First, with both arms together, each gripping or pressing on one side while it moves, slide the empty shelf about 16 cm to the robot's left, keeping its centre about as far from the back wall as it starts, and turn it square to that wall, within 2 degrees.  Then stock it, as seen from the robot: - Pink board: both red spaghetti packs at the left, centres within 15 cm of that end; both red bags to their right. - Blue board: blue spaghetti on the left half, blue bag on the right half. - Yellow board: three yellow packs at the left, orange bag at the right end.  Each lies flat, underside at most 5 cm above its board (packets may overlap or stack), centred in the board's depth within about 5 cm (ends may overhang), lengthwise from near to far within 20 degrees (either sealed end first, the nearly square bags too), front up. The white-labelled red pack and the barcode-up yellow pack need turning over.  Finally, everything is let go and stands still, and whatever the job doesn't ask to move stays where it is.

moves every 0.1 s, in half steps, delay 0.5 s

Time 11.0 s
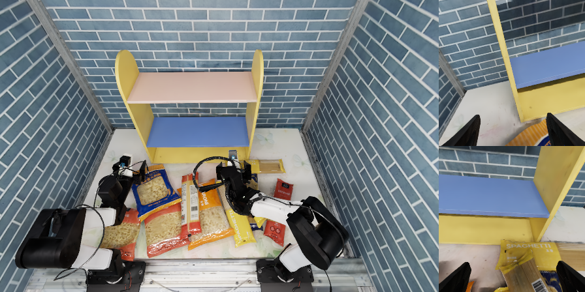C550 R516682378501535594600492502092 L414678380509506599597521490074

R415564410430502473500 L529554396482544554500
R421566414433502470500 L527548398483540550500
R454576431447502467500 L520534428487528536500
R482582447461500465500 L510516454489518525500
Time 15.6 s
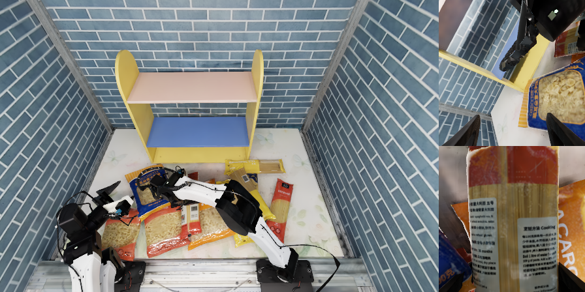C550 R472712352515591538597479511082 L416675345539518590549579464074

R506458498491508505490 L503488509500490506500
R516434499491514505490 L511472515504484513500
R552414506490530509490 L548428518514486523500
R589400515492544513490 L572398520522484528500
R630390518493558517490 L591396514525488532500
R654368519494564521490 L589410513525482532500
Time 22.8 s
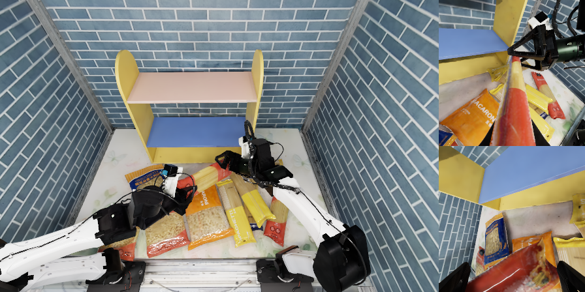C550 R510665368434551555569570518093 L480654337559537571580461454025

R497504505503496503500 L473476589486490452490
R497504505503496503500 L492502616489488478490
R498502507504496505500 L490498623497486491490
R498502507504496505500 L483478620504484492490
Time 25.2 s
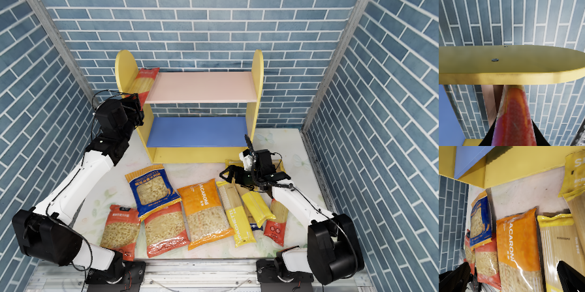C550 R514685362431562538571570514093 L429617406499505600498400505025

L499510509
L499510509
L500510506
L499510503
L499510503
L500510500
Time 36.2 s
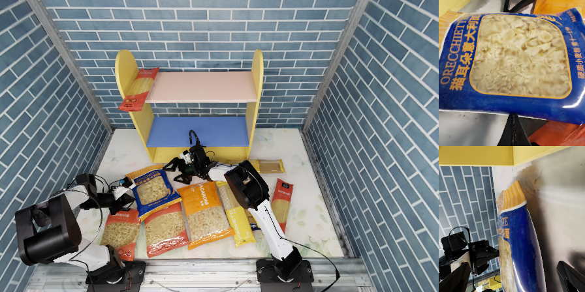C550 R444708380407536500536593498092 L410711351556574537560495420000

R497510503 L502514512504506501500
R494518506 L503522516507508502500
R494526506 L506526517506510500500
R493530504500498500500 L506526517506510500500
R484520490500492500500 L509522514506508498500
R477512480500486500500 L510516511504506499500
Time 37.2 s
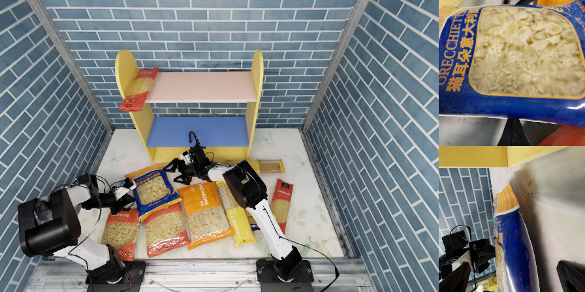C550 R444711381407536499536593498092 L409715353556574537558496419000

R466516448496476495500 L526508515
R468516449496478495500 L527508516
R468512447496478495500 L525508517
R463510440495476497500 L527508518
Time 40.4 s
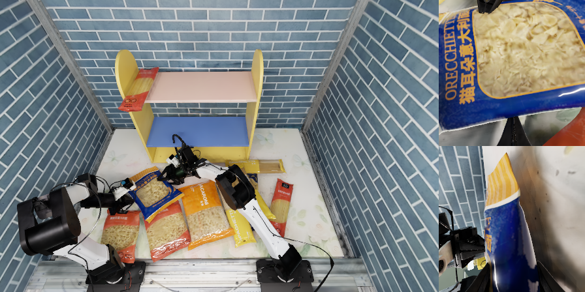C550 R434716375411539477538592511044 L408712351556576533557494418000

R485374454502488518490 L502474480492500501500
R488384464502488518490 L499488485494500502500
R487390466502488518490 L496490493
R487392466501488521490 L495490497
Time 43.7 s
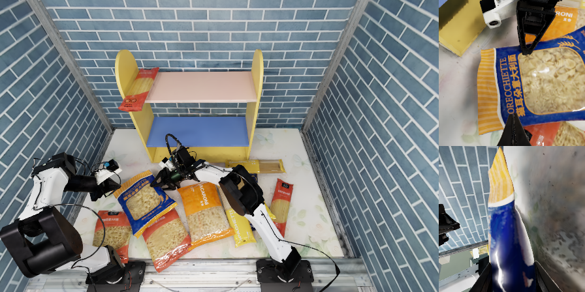C550 R435701358412537469536593508040 L405682351553578534556498417007

R585412514509554516490 L536504520484452482511
R587412520513558519490 L539504521485450480500
R591418520515564518490 L548500518487448473500
R594424522515568518490 L552496518490448470500
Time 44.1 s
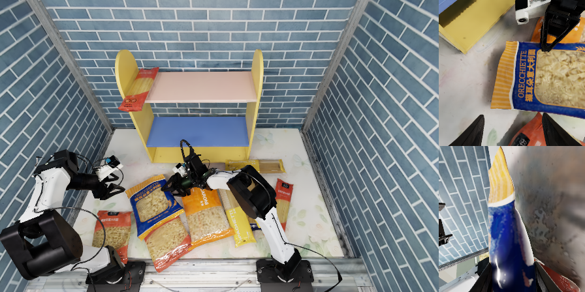C550 R447703354410540481541591497040 L406681354551578537565494424073

R596430523517570520490 L560492516490448463500
R601432525517574520490 L564490517493448460500
R605434531519576519490 L573488511491450453500
R607432532520578521490 L577486508491450448500
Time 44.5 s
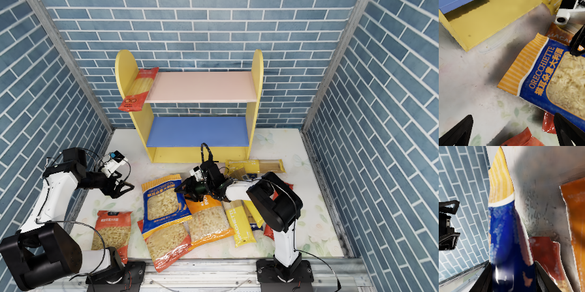C550 R462698350408540501540591486040 L413680356548577541578484439091

R609432531521578520490 L583480504491452442500
R612432526521580520490 L589478502491452435500
R613432524521580518490 L594472496489454430500
R616436519521580518490 L595466494487456424500
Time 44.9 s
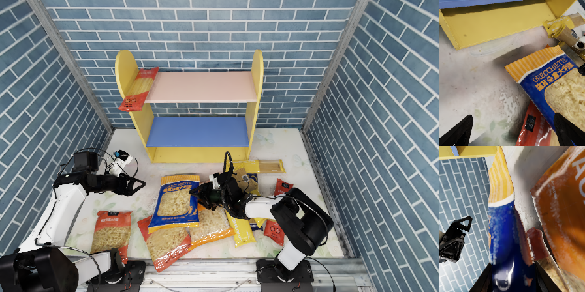C550 R478695347413541527535591476040 L424679355551572548585467458091

R616444514518576517490 L593460488485460416500
R620452513516576516490 L594454484483462411500
R606452513514568516490 L593448475479468406500
R590450512514558516490 L594438471478472402500
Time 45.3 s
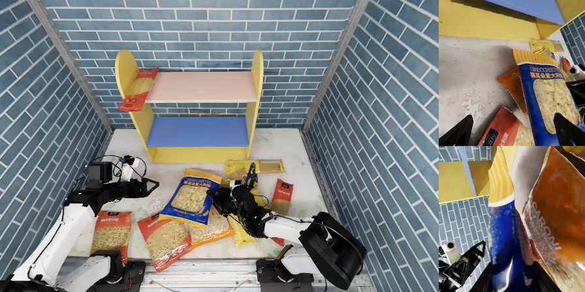C550 R495692346426538555525592470039 L439679350559561553579443477091

R565454512514546516490 L583436470480476408500
R548458511514536516490 L573436472484480413500
R534464514513526515490 L549446484491484435500
R526466515513522513490 L534458493496488455500
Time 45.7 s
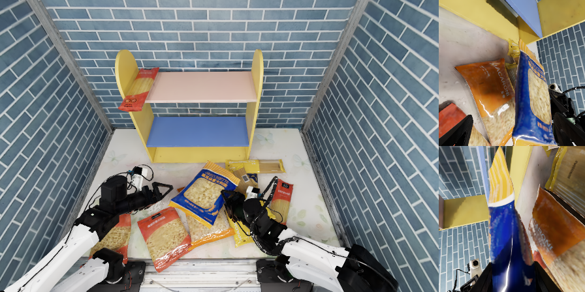C550 R508687344442531575514595471039 L456678342570545554557418495091

R522464516513520515490 L515460506503490470500
R520460516513520515490 L505466509505490477500
R520460516513520515490 L500474506507494483500
R520460516513520515490 L499480504506496485500
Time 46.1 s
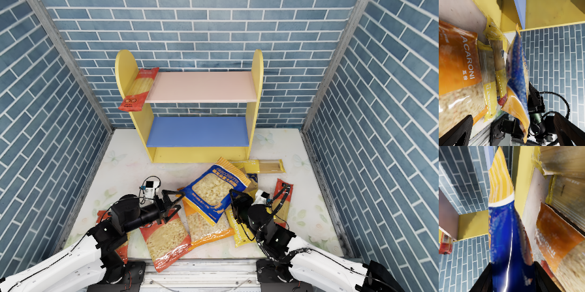C550 R515684343452528583507596472039 L471677332581527552526404511091

R520458516516518516490 L501484502506496487500
R518456517516518516490 L501484502506496487500
R518458517516518516490 L501484504507496489500
R516458516515516514490 L501480504508498491500
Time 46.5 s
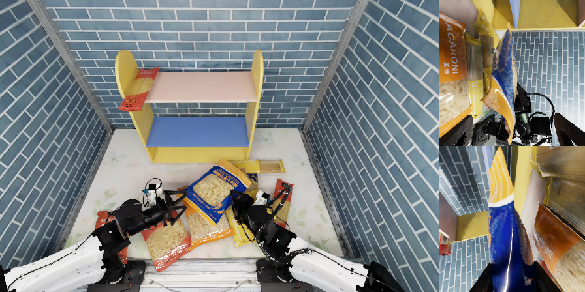C550 R515685343453529583508595471039 L474674332582520554515402514091

R511462513513512513490 L501480502506498494500
R508470510510508511490 L502488499
R504478505507504508490 L502494499
R501488502506502504490
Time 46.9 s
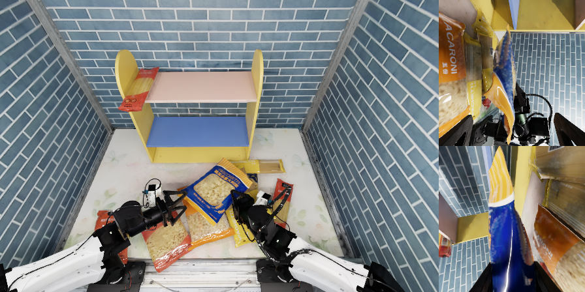C550 R516684343454529584507596471039 L474674332581518555512402514091

R500496500
hold
R497506499
R497506499
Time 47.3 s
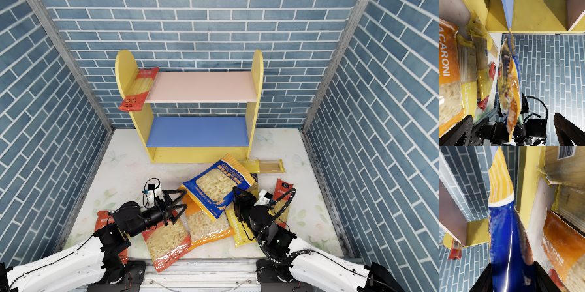C550 R518681345458522588501597476039 L474672333581514556509401512091

R497506499
R497506499 L511484509504500494500
R497506499 L525466519509500489500
R497506499 L556460541509500489500
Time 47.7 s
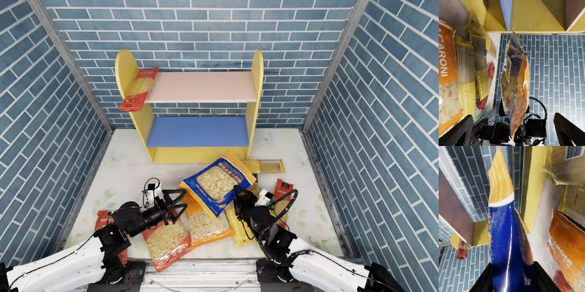C550 R518679345459519589498598478039 L475672333581514557509401511091

R497504499 L583454559510500486500
L599456568511500488500
L599466568509500489500
L574468551509500489500
L552478537506500492500
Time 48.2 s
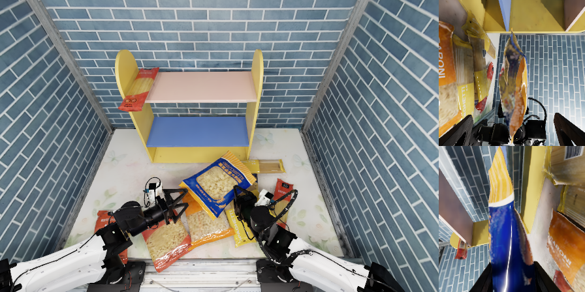C550 R518679345459519589498598478039 L476672334581513557508401511091

L525484519503500495460
L511486509503500497460
L506482504503500495460
R500504500 L507476502504500494460
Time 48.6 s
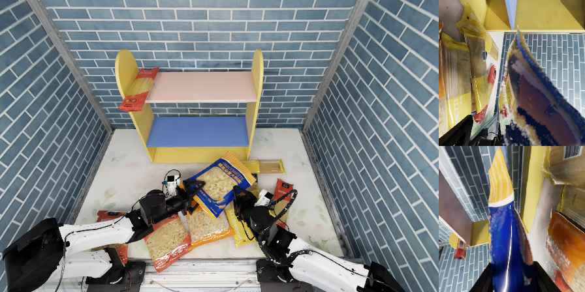C550 R518679345459520589499597478039 L491676344581517556512402513091

R500504500 L504476501504500494460
R500506500 L504476501504500494460
R500506500 L504474501504500492460
R500506500 L502474499504500492460
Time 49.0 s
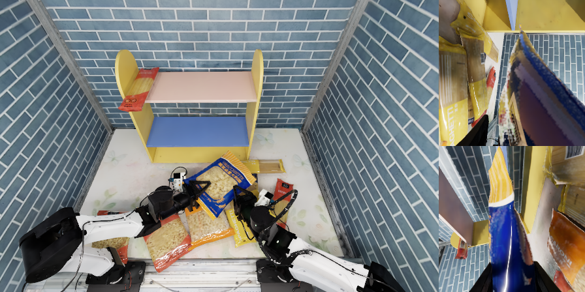C550 R518679345459519589498598478039 L494677347581518556512402514055

R499504498497498497540 L502474499504500492490
R499504498497498497540 L504474499504500492490
R499508498496500495534 L504472499506500492490
R502522499493500492500 L505458503511502488490
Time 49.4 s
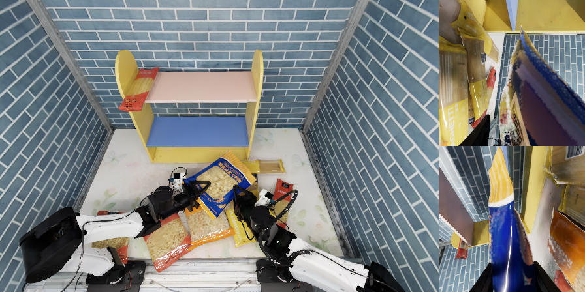C550 R518679345459519589498598478039 L494677347581518556512402514051

R508526493490502489513 L504458505511502488490
R513530487489504487512 L501458508511504488490
R519534475489504485507 L493458517511504488490
R527540466488506483500 L487458523511504488490
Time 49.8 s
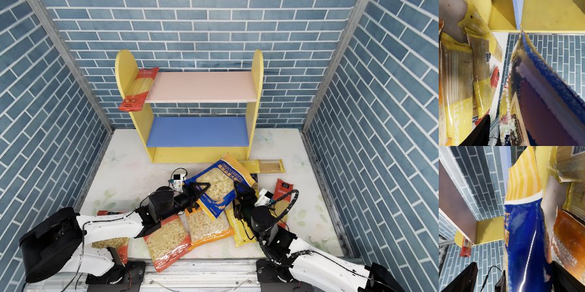C550 R517677345458517589496598480078 L494680346580521555514402517051

R532540462488506483500 L475458538511500490490
R534542463487506481500 L467458547511498490490
R531560467483500468500 L463446554515490489490
R523572467482490458500 L464432556521482487490
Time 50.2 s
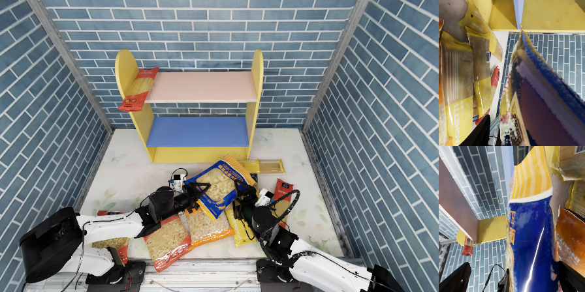C550 R517676344457516589495598481091 L494680346581521554514402517051

R535570486485480442500 L458380558532462477490
R544570500490468425500 L448332566544440468490
R564570523493470414500 L464308577549430465490
R560574522493464408500 L485296587551426462490
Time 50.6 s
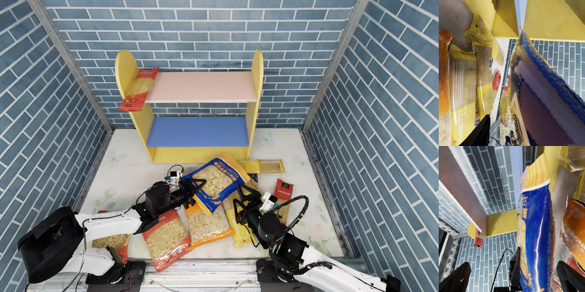C550 R519670338454510588490598484092 L489680352579523557514403519051

R554580522488460407500 L523328602544432467490
R551584525482460407500 L548376613535436472490
R540586525481458410500 L557430614523440480490
R533582525479456410500 L557458610516444484490
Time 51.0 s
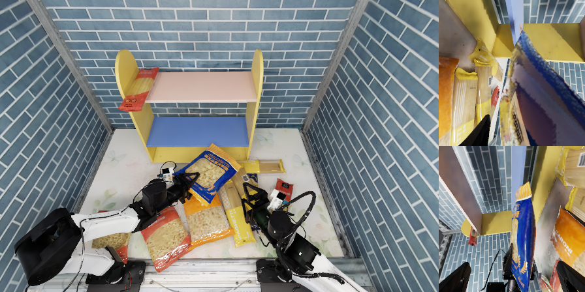C550 R527669339454515588506599486092 L482677359568520571511402517051

R521584525479450410500 L547470603512456485490
R515586525474448410500 L542470600512466485490
R503594522471444406500 L525482593508478487490
R495598516469440405500 L517500589504488488490
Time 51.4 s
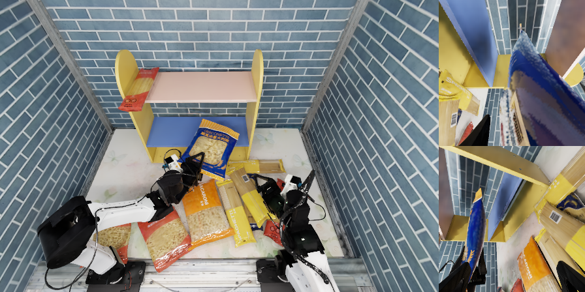C550 R542672349462533586546588487092 L490664374545506589503400505051

R491600511467438406500 L502514583501492489490
R492600507465438406500 L495518580499494490490
R496600499463444413500 L497510562501498489490
R498600488462450422500 L503500547504500488490
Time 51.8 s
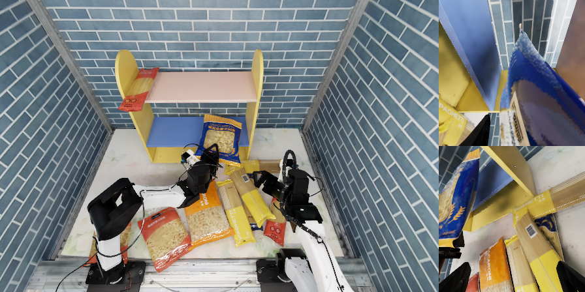C550 R546678358463553576580560498092 L501670389527506596504400505051

R506592473462466443500 L504492532506500492490
R510582461463478459500 L502498525504500494490
R516568453466490473500 L498496520
R515554451470494480500 L497496518
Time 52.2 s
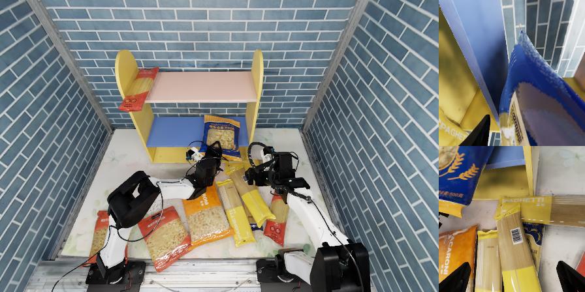C550 R542685368469572562595522522092 L502679401522510597506401509051

R515548451472498486500 L497494518
R515546451473500488500 L497496518
R515546451471500489500 L497496518
R515546449471500489500 L497494518
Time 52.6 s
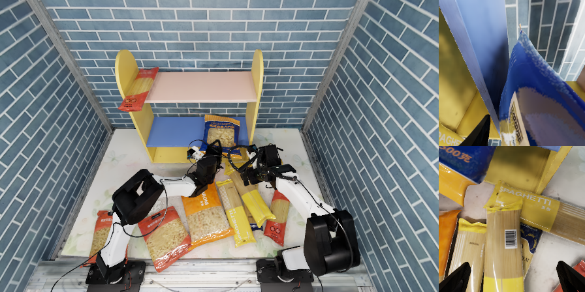C550 R539692372477582553592502538092 L502680403522509597503400509051

R511544452473500490500 L497494516
R510536459477500493500 L497494509
R508528466482500496500 L497496505
R508522474486500496500 L497496503
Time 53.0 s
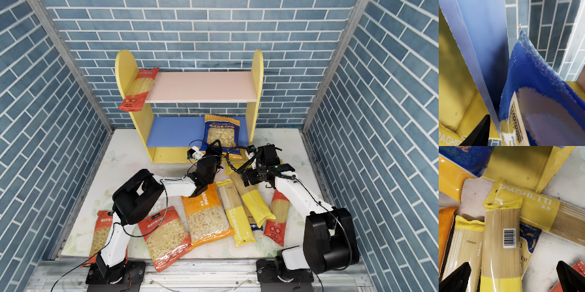C550 R540692372478583552592499540092 L503681404522509597502400509051

R506516481491500499500 L499496503
R504512488 L499494503
R502508493 L498496501
R501506496 L498496501
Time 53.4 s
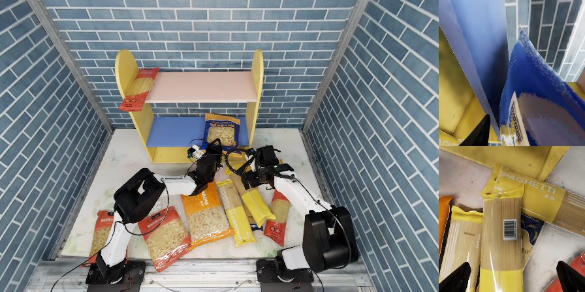C550 R541695369481587546592499540092 L503681405523509597502400508051

L498496501
L498496501
L498496501
R499496504 L498496501
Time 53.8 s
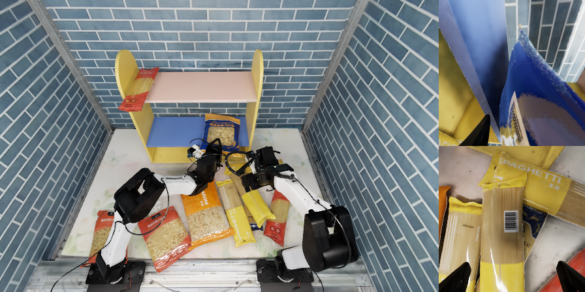C550 R541697366482589542592500540092 L503681406522508597502400508051

R499496504 L500496500
R499496504 L498496501
R499496503 L498496501
R499498503 L498496501
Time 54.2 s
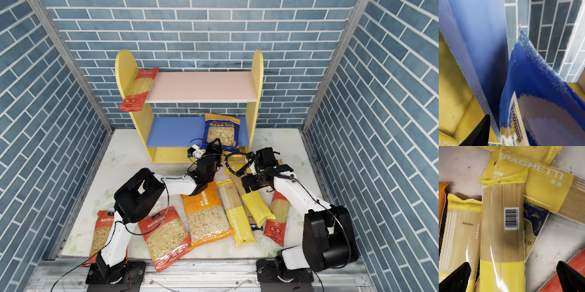C550 R541698366482589541592500540092 L503681406522508597502400508051

R499496503
R499498503
R499498503
R496504495495502497500 L499496498501500497540
R496510487491502497500 L499496498501500497540
R487526475481502494500 L499502498499500498534
R482540464472502490500 L499530492492500507500
R481552468474502492500 L498540473490500509500
R485554480479502494500 L496544455489500510500
R493550492491504497500 L495542428489500510500
R497556497495504497500 L498538404487502513500
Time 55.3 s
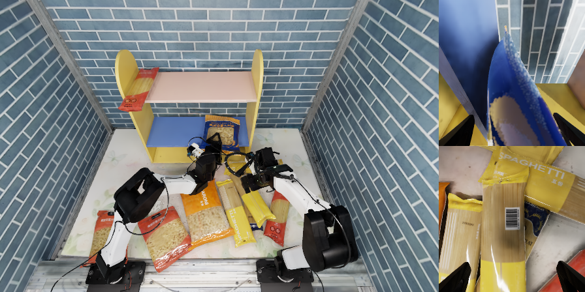C550 R541699365482590540591500540092 L502676407522503598498400504089

R499548496 L510512410487504513500
R498538501 L517492429487506511500
R497524503 L515486470489506510500
R499522503500502500500 L513498496486506515500
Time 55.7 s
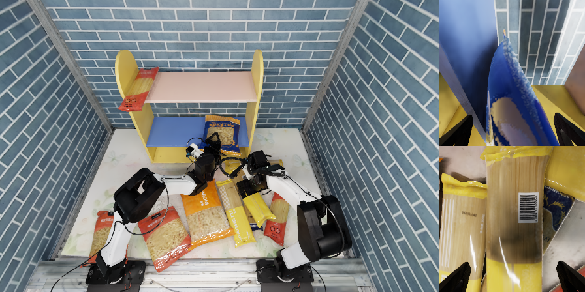C550 R538706361485594529591502541092 L501677405519502598497400503091

R499522498 L517524526484506516500
R499524496496500499500 L517526545486508515500
R500520494 L513534557487508513500
R499518492493500498500 L512554561486508515500
